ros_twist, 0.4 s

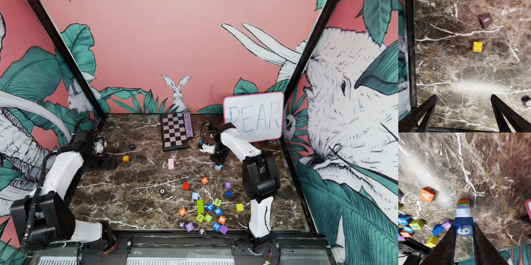R 348 -168 90, 1 -1 -100, 87 -49 1, 29. L 296 366 127, 28 3 -96, 11 -99 0, 93. Camera -111 -73 895, 62 1 -78, 1 -100 0

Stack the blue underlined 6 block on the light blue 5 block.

right_twist: {linear: {x: -0.004, y: -0.001, z: -0.005}, angular: {x: -0.01, y: 0.02, z: -0.01}}
right_gripper: {position: 0.018}
left_twist: {linear: {x: 0.000, y: 0.000, z: 0.000}, angular: {x: 0.00, y: 0.00, z: 0.00}}
left_gripper: {position: 0.093}
